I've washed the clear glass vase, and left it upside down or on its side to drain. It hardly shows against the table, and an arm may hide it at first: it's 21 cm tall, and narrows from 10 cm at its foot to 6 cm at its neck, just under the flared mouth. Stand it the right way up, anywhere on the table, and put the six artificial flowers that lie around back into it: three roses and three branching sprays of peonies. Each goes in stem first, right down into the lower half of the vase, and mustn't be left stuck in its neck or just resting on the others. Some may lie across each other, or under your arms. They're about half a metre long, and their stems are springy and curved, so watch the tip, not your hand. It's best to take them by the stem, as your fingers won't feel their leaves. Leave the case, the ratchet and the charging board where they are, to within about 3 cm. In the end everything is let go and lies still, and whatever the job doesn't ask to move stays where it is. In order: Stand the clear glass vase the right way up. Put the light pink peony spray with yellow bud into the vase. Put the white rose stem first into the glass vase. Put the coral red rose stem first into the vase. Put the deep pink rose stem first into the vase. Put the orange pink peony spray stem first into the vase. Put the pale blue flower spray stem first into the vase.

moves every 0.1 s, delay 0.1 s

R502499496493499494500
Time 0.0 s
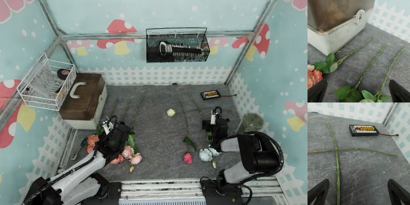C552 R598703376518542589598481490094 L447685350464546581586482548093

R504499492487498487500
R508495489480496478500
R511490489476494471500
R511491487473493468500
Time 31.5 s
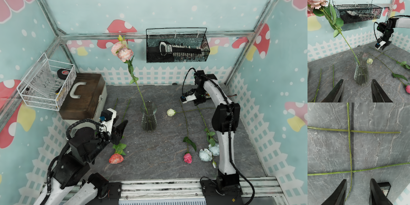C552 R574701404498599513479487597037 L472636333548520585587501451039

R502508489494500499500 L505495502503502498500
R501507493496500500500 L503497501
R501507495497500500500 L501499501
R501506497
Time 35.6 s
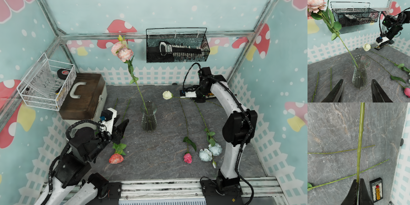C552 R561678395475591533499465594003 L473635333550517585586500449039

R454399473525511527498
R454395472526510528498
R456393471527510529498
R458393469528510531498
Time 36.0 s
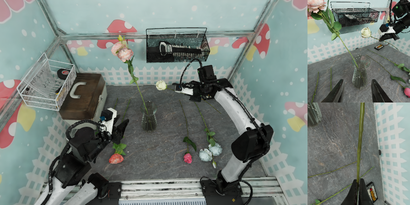C552 R547656387460576552515449585003 L473635333550517585586500449039

R461395467528510532498
R465394465529511532498
R469391465529511534498
R474388463530512536498
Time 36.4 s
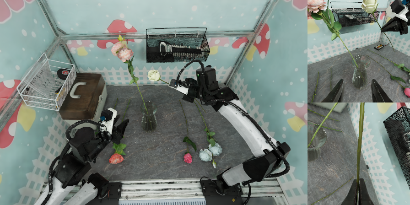C552 R532633376447551568533439572003 L473635333550517585586500449039

R479386462530512537498
R483385458530512540498
R487384456530512542498
R490391453528513545498
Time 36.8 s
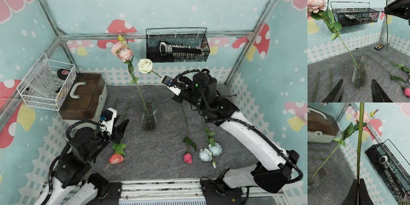C552 R517611365440519578552436556003 L473635333550517585586500449039

R494396452526513547498
R498414454520512546498
R501430459515511543498
R501457468509508534498
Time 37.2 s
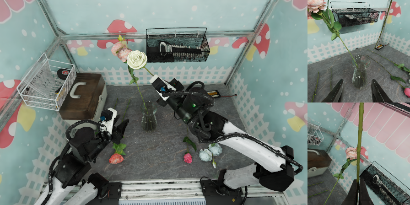C552 R503591350442483580574447542003 L473635333550517585586500449039

R500478473505506526498
R510481482503505519498
R520475489503504516498
R527469493503504515498
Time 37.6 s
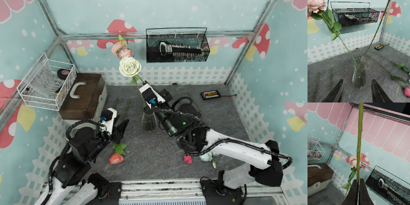C552 R495592343448472581582457538003 L473635333550517585586500449039

R527469493503503513498
R524473493503502511498
R522475493502502509498
R520478493502501508498
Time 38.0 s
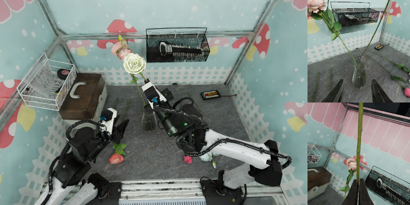C552 R497589343452469582585462535003 L473635333550517585586500449039

R517481493502500507498
R512486495501500505498
R505494497
R497502500
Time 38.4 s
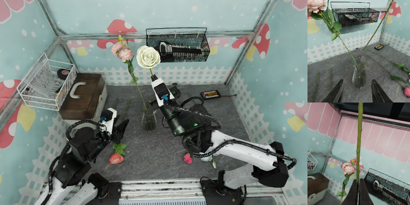C552 R503583341456463582589468533003 L473635333550517585586500449039

R495505501
R495505502
R495505502
R495505502
R496504501
R496503501
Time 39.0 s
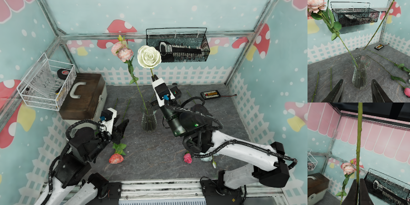C552 R503583341456464582588468534003 L473635333550517585586500449039

R497502501
R498501501
hold
R500498500
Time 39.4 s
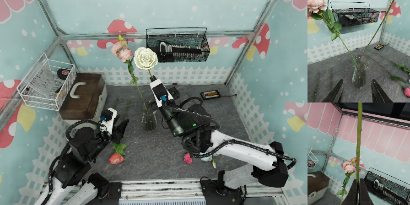C552 R502585341455465582588466534003 L473635333550517585586500449039

R501497500
R501497500
R501497499
R501497499
R501498500
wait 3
R501512500501500501498
R501525500501500503498
R501541501501499503498
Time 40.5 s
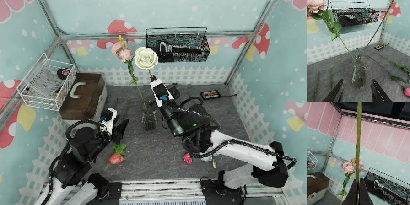C552 R502585341455464582588467534003 L473635333550517585586500449039

R502547502501499503498
R502547507498498503498
R501545512495497503498
R499542525490497502498
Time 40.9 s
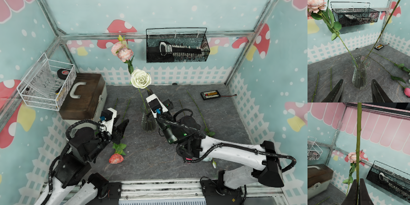C552 R499603343453468582587465536003 L473635333550517585586500449039

R495543534486496500498
R489546543482496498498
R484551547478496496498
R482552546476495497498
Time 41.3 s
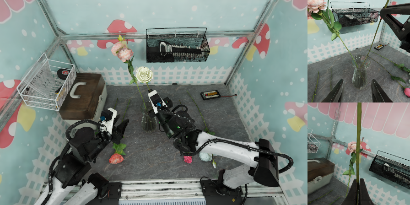C552 R499615355454478586587471540003 L473635333550517585586500449039

R483553544475495498498
R484556538475496498498
R484559533476496499498
R487560521479497498498
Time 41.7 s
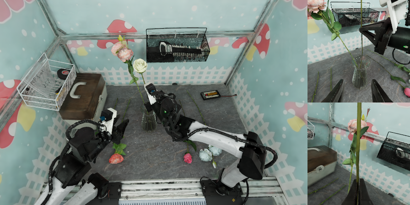C552 R495629370453499588586478546003 L473635333550517585586500449039

R490559513483497498498
R494540505489498499498
R497523501494498500498
R500513499496499500498
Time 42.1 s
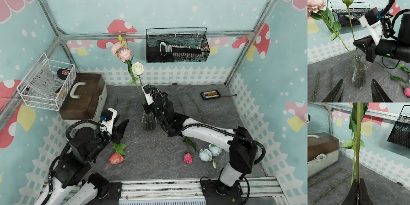C552 R492643375452513587585484550003 L473635333550517585586500449039

R500511499
R501511498
R501511499
R501510499
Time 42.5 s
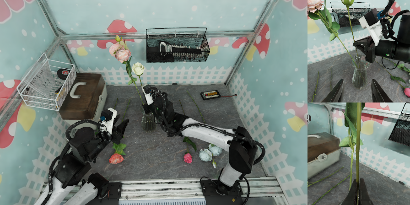C552 R492644375451513586585486551003 L473635333550517585586500449039

R501508499
R501505499
R501502500
hold
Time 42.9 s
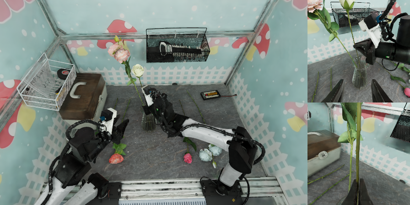C552 R492646375451515586585485551003 L473635333550517585586500449039

hold
hold
R500499500501500500540 L497514507493497502500
R500499499501500500540 L493529514486495505500
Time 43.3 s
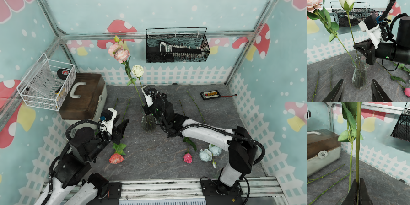C552 R492646375451516586585485551009 L473635333550517585586500449039

R509497486501501500527 L488549523477491508500
R518495473 L484563527471489510500
R533490455499499500500 L483567527468490510500
R543479443498498501500 L481564525469489509500
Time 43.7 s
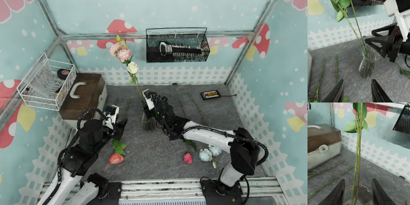C552 R494651370450520584583484553042 L468649341537539584592499460039

R561472446497498503500 L479561524469489508500
R573476454495498504500 L479556523471489507500
R580486461493497503496 L477554524472489507500
R580496464491496502500 L477557525471489507500
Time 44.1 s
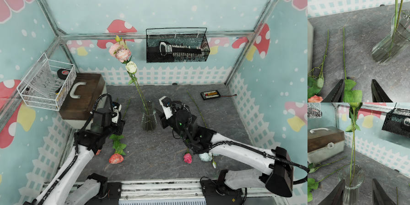C552 R514641353446518582582489556042 L461672351520569569596498474039

R577501462491495501494 L476557527472489507500
R573505458490494501500 L476559529473488507500
R566502461494497502500 L481555525478491505500
R560498465497500504500 L485551520483493504500
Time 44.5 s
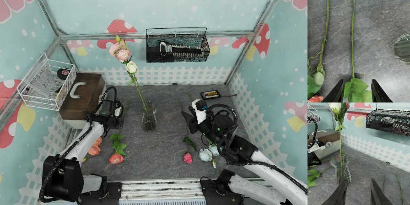C552 R543635343446517582583496555036 L453693360508589546599499485039

R533503477497499501500 L491529512491495502500
R511508487496497499500 L495510509497497501500
R495513494494495497500 L497497507
R495509496496496498500 L497494506
